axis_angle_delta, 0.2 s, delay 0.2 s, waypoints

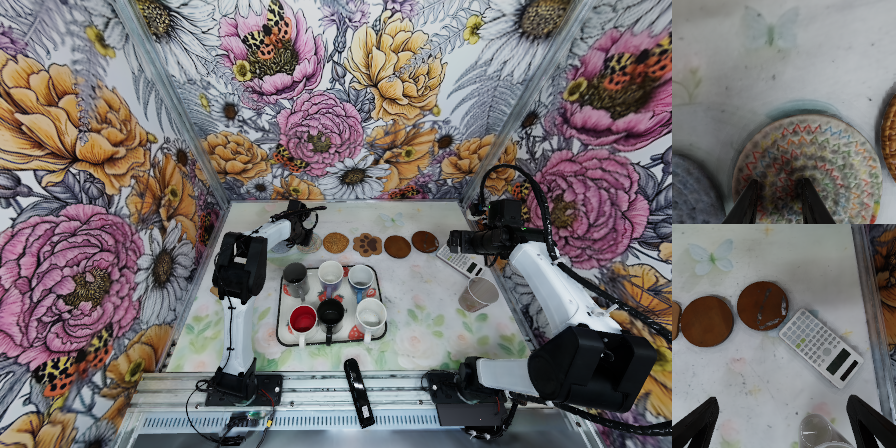R 356 -356 196, 54 -4 -84, -8 -100 0, 93. L 506 183 21, 41 -13 -90, -29 -96 0, 31. Camera -65 58 794, 65 -1 -76, -1 -100 0

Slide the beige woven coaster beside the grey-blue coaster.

right position: 0.0 0.0 0.0; rotation: -0.89 -0.23 -0.38 0.4
left position: -1.7 1.2 -1.1; rotation: 0.29 0.87 -0.41 2.8; gripper: 3.0
